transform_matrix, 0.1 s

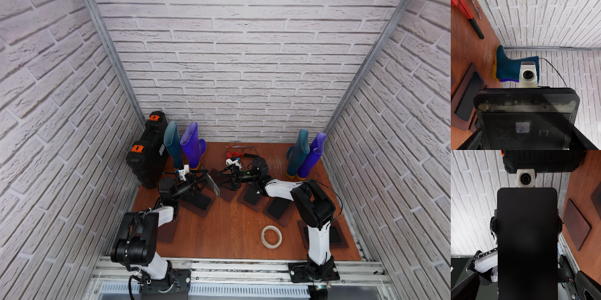R 355 65 207, -8 100 -1, -1 -2 -100, 93. L 377 134 205, 52 -85 -2, 2 -1 100, 73. Camera -78 74 936, 64 -4 -77, -6 -100 1
right matrix: 0.996 -0.015 -0.083 0.355 0.083 -0.016 0.996 0.065 -0.016 -1.000 -0.014 0.207; gripper: 0.093
left matrix: 0.854 0.021 0.520 0.377 0.520 -0.006 -0.854 0.134 -0.015 1.000 -0.016 0.205; gripper: 0.073

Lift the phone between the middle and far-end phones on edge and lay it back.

right matrix: 0.997 -0.015 -0.077 0.357 0.076 -0.016 0.997 0.082 -0.016 -1.000 -0.015 0.207; gripper: 0.094
left matrix: 0.854 0.020 0.520 0.377 0.520 -0.007 -0.854 0.134 -0.013 1.000 -0.016 0.205; gripper: 0.060
